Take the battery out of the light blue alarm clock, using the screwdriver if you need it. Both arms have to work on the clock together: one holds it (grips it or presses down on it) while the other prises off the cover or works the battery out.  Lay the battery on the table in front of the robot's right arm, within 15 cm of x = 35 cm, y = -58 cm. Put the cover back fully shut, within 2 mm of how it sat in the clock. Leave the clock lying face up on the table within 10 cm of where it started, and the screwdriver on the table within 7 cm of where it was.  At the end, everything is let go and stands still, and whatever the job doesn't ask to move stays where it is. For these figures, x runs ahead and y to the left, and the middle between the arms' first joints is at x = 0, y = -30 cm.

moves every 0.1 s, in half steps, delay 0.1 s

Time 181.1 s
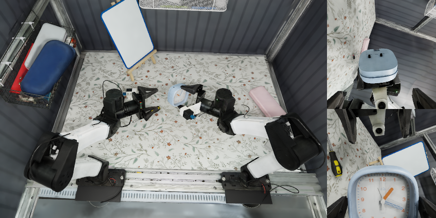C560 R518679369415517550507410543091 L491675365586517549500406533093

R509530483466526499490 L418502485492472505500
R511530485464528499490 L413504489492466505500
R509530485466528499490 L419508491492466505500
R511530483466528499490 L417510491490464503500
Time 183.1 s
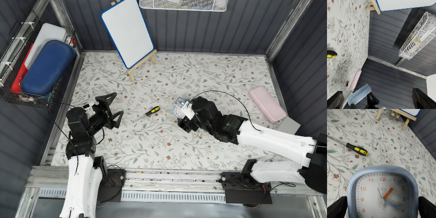C560 R523681354461562568561462569091 L455672359554519582485407532093

R524532470453544494490 L498494502
R523528466455542494490
R523526466455542496490
R525528464455542494490
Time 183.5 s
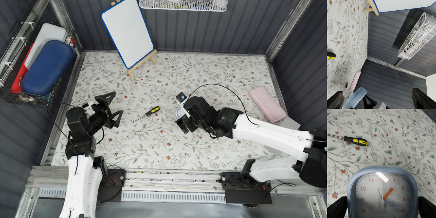C560 R524682351473574561575477562091 L454671359553519583485406531093

R523528462455542494490
R521528458453540494490
R520528454451538496490
R520528452451536496490
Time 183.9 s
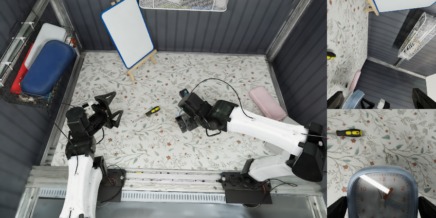C560 R526683348484584551587488547091 L454671359553519583485406531093

R520528452451536496490
R520534456453534494490
R519540460455532494490
R519556468463526493490
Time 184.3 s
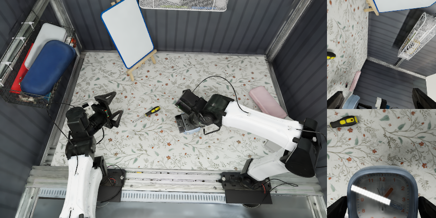C560 R527685343490593536595499531091 L454671359553519583485406531093

R518566472467520493490
R512582479475512492490
R513598483479506492490
R509580489485502491490
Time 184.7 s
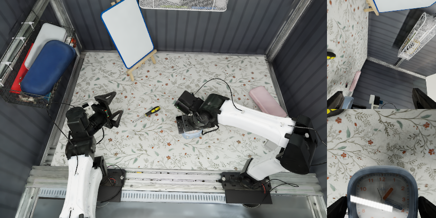C560 R529692341492596528597501523091 L454671359553519583485406531093

R503570494490502495490
R498560498494500497490
R502564496492500495490
R506564496491498493490
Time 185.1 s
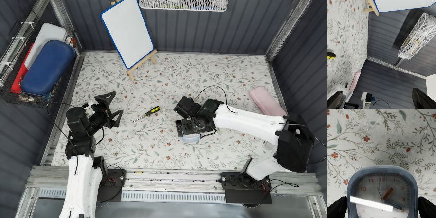C560 R529701341493596527598502521091 L454671359553519583485406531093

R508556495491498493490
R507544493491498493490
R509540491491498493490
R509540491491496493490
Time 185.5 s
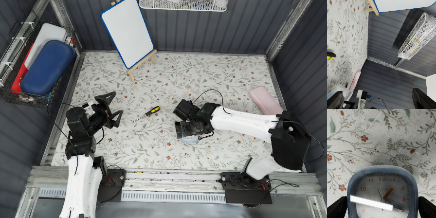C560 R528705342492596527598502520091 L454671359553519583485406531093

R513542489489496491490
R513542489489496489490
R513544487489496489490
R515542487489496489490
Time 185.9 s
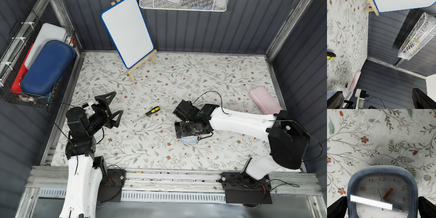C560 R528707343491596528598503520091 L454671359553519583485406531093

R515538485489496489490
R515532487489496491490
R515528487489496491490
R517528485489496489490
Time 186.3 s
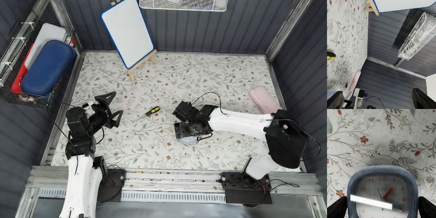C560 R528709343491596528598503520091 L454671359553519583485406531093

R517526485489496489514
R517526483489496489500
R517524485489496489500
R515516487491496491500
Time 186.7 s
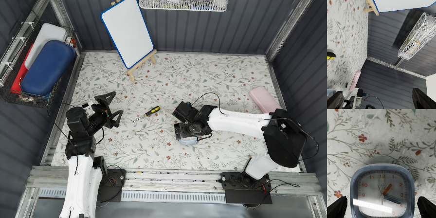C560 R528711343492596526598502520093 L454671359553519583485406531093

R511512489493498493500
R509506493496498494500
R508504495
R504502498
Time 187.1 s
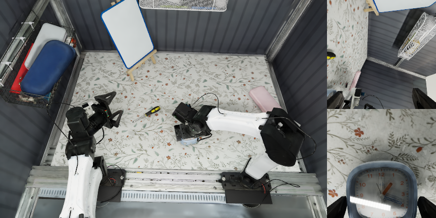C560 R529712341494597523598501521093 L454671359553519583485406531093

hold
hold
hold
hold
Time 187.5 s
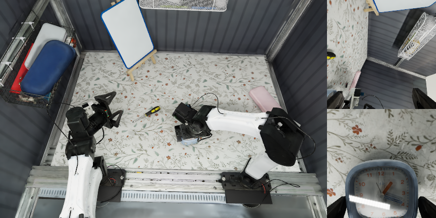C560 R529713341495597523598500522093 L454671359553519583485406531093

hold
R500488502
R500478504
R500458504
R496440504
R492406501504500506500
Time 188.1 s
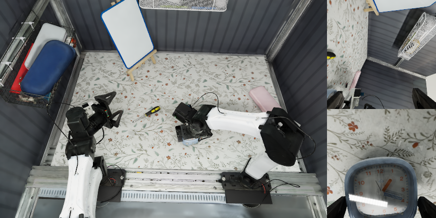C560 R530711340498598521598498522093 L454671359553519583485406531093

R494380495507500507500
R497358486507500507500
R502352480504502506500
R506396477
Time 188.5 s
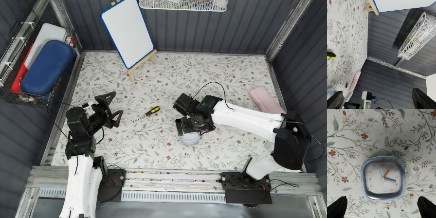C560 R529695341495597523598500521093 L454671359553519583485406531093

R510442479
R513478483
R505484490
R498482496
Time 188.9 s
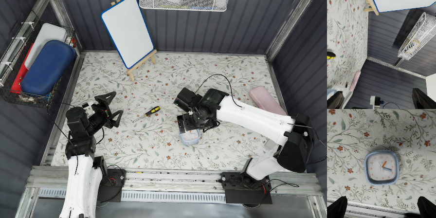C560 R530688339497598521598499521093 L454671359553519583485406531093

R494482499504500504500
R492482501504500506500
R492482503506500505500
R494486504504502504500
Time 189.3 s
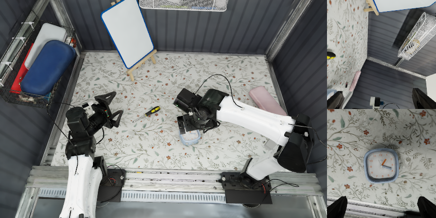C560 R530687338497598521598499521093 L454671359553519583485406531093

R496492504
R498498504
hold
R502504502
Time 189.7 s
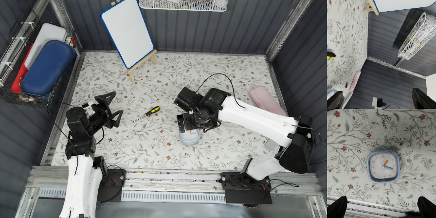C560 R530685339495597523598500521093 L454671359553519583485406531093

hold
hold
hold
hold
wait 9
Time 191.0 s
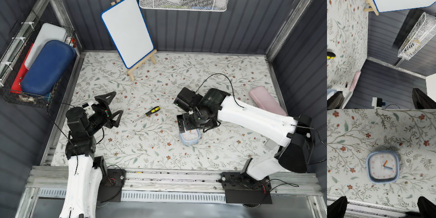C560 R530685339495597523598500520093 L454671359553519583485406531093

hold
hold
hold
hold
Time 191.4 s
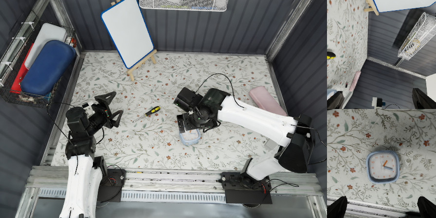C560 R530685339495597523598500520093 L454671359553519583485406531093

done
